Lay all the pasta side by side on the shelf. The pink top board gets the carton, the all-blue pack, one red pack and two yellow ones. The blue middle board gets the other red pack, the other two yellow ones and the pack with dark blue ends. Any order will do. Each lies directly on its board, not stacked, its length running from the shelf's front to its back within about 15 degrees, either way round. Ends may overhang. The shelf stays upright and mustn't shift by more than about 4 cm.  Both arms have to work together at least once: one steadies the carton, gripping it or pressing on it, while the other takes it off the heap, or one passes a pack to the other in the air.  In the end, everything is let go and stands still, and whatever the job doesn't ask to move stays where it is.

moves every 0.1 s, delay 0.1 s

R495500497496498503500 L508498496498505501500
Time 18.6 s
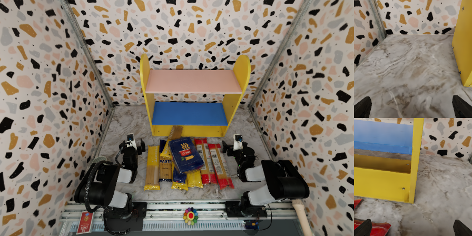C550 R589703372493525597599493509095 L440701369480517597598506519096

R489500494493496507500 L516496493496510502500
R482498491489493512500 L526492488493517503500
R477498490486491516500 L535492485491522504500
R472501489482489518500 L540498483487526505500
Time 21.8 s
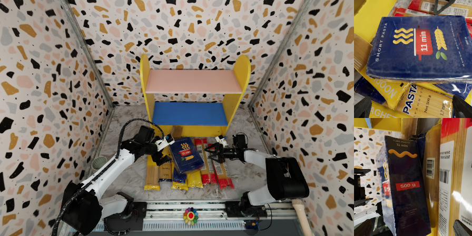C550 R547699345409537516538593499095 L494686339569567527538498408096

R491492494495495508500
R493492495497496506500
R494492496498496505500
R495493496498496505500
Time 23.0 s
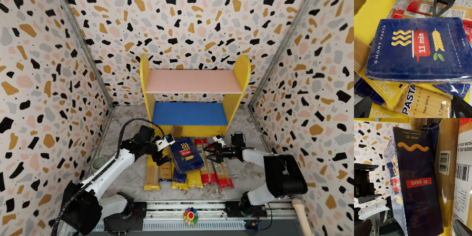C550 R545696344406531510531595496095 L494685339569567526538497407096

R500502499
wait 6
R493505501500499500500 L502510499
R485509501500498500500 L504521498500498500500
R479512503501497500500 L507536496500497500500
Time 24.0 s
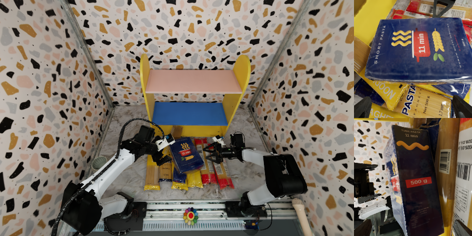C550 R543697343405531507531595496095 L495686339570567526537498407096

R478512505501497500500 L506548495499495500500
R486507508 L504534499500495500500
R487504509503501499500 L505527504502494499500
R485501510504502499500 L507524507503494499500
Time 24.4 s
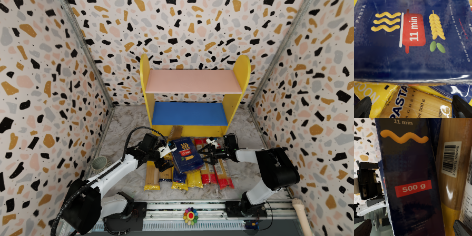C550 R537700343405530502530595496095 L497698336569568526539496408096

R481501509504502499500 L508526505502495499500
R480501509503503499500 L508524506501496500500
R481500510502504499500 L505513507502496500500
R481500510502505499500 L502507506502496499500
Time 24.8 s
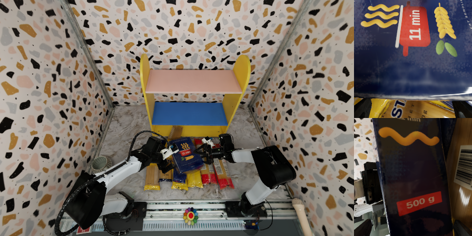C550 R530701343405531501531595497095 L500704337568568528540497409096

R482497509503504502500 L499505503501497500500
R479495507503502504500 L499505503501497500500
R477493503504500506500 L499505503
R473491502505499507500 L500505502
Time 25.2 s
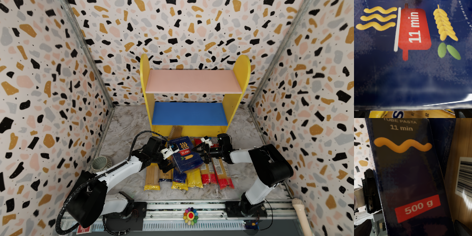C550 R528701346405530505530595492095 L499704337567568529542497409096

R475490499507498509460 L502505501
R477490496506497510460 L504505500
R479481492507494514460 L507504498501502497500
R480483485502492514460 L509502498502503496500
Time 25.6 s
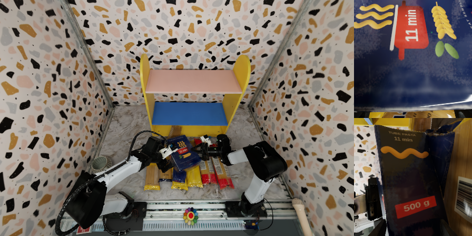C550 R526702351404525514525597498053 L497705338563571531546498411096

R481484482500491514460 L511501498502504495500
R481485479497489513460 L512500498502504494500
R482489475495488510462 L501493492502505494500
R482492473493487507471 L490487485502505493500
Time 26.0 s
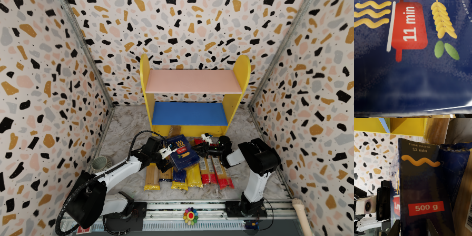C550 R526697354403512519514599507009 L495706338561572532548498412096

R481502468490486503491 L492486485502506493500
R484508470490487501500 L489479482504508492500
R490509476492489500500 L484477481504508492500
R492509479493490499500 L480479480503507493500
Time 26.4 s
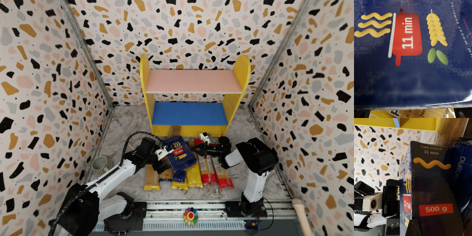C550 R523695350401510513510599504000 L491699335567566534545500411096

R495499476494492499500 L485477476504509492500
R496489473494494499500 L493475474504513491500
R497474465496496498500 L500467475507515487500
R499453469504499500500 L503459477510517485500
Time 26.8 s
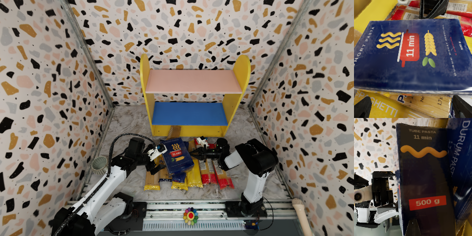C550 R521696340401513502513599494000 L486690331575557534539503408096

R498446480514500500500 L505452478513517483500
R497453491519500498500 L506448479514518482500
R497465501521501494500 L506448478514518481500
R495467506525500493500 L506449477513519481500
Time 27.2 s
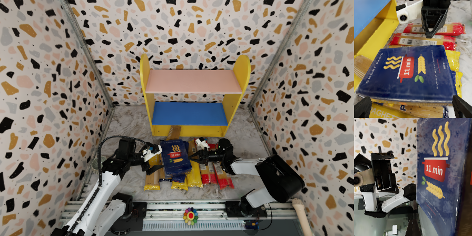C550 R519681330401514494513599506000 L487675328586540531528512405096

R495465507528499493500 L505448476514519481500
R495466507530499492500 L505447476514519481500
R497470506531499492500 L505453477512517483500
R498472506531499491500 L504459479510515484500
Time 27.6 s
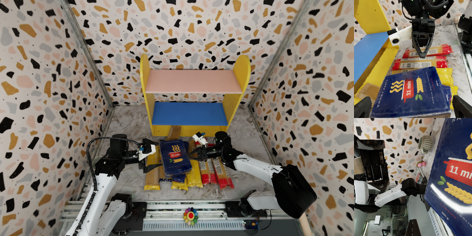C550 R516672327403521488516594530000 L488660324595520522517524404096

R500475506532499491500 L503473484506511489500
R501476506533499491500 L502484490504507493500
R503479506533498491500 L501491493502505496500
R504480507534498490500 L500495495501503497500
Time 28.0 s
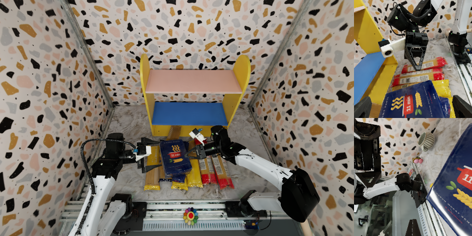C550 R514667324406531485519583552000 L489654321598512516512528405096

R506482507534498490500 L500496496501503497500
R507485508534497490500 L500497497500502498500
R508490508533497489500 L500498498
R509491510534497489500
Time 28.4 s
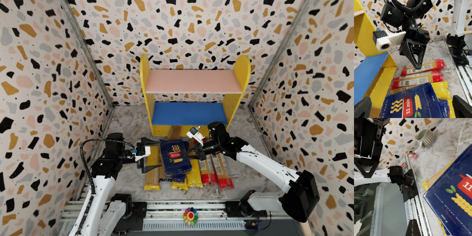C550 R514664322410542485519566573000 L489653320598510514511528405096

R509492511534496489500
R509492512533496489500
R509491513533496488500
R509491513533495488500
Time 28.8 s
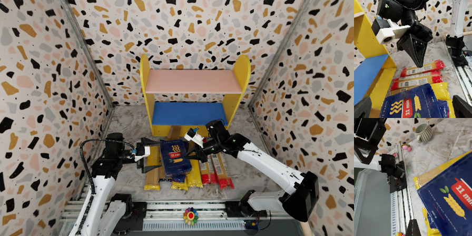C550 R515663321416553488515544588000 L489653320599510514510528405096

R510490514533495488500
R511489515532495488500
R512488516532495488500
R511486516532494488500
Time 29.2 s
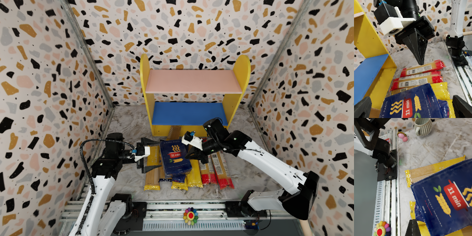C550 R516662320423563493508521598000 L489653320599510514510528405096

R512485516532494488500
R512485516531494489500
R512487517525497491500
R512487518524498492500
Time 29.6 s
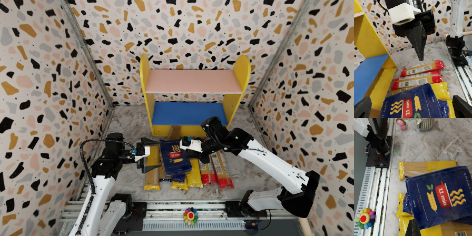C550 R518660320430571499496498600000 L489652320599510514510528405096

R511486518523498492500
R510485517523498493500
R509483517523499493500
R510483518522499494500
